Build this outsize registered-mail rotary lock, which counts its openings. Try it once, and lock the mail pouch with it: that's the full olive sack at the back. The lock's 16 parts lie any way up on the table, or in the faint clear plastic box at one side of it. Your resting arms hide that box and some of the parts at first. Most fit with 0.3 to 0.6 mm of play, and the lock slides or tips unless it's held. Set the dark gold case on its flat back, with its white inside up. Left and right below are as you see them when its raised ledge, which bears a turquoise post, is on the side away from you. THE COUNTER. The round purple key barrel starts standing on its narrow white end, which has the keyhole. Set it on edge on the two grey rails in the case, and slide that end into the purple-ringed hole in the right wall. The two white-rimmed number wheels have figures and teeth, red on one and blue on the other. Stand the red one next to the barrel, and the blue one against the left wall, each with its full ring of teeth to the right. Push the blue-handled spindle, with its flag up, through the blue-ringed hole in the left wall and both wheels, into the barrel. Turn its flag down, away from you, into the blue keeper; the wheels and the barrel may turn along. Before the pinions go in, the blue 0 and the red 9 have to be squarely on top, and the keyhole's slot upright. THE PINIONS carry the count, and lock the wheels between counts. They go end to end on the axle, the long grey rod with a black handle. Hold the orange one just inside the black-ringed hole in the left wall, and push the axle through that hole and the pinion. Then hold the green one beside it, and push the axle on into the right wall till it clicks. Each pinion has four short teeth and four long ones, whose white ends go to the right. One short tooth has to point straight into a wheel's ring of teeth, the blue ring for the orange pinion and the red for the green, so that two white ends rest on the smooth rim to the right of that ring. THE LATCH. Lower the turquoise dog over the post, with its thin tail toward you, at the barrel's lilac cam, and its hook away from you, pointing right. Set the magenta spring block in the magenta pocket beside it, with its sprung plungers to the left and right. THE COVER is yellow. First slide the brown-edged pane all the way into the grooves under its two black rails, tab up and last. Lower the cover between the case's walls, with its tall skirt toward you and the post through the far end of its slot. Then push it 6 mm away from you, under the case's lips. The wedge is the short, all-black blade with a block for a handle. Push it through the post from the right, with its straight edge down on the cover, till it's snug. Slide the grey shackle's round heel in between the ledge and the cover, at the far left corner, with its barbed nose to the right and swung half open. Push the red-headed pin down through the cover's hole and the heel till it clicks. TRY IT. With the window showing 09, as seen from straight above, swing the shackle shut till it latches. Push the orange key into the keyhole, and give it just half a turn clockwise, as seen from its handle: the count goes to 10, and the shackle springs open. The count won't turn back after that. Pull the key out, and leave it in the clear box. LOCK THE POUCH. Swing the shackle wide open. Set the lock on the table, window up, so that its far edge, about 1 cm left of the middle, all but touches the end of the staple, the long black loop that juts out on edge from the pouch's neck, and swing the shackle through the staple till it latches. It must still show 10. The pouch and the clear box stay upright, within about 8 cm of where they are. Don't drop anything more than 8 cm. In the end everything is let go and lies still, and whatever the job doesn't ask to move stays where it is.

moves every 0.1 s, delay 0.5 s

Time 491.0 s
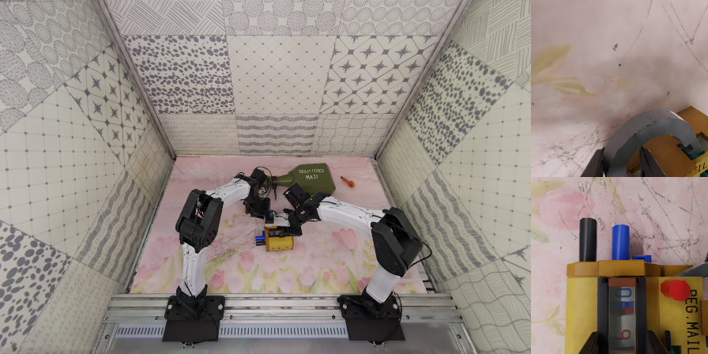C551 R512704340450586496491500600034 L498714362537593496592462489028

R510514495497501494490 L500500500500500500490
R509514495497501494490 L500501500500500500494
R509514494496501494490 L500500500500500500494
R509514494497501494490 L500501500500500500494
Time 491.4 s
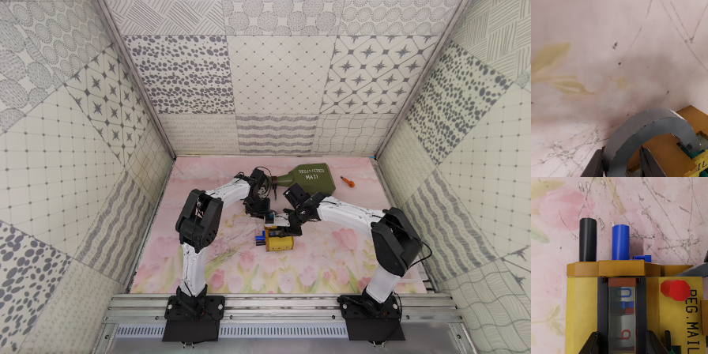C551 R512704340450586496492500600034 L498714362538593495592462489021

R510514495497501494490 L500500500500500500504
R510514495497501494490
R510514495497501494490
R510514494497501494490
R510514495497501494490
R510514495497501494490
R510514495496501494490
R509514494496500494490
R507511496497501495490 L501500500500501500500
R505507498499501497490 L501500500500502500500
R508511497498501495490 L504500501501508500500
R511515495496501493490 L506500501501513500500
R510516493496500493490 L508500501501518501500
R508516492496499494490 L508500501501519501500
R507517491496498494490 L509498502503518500500
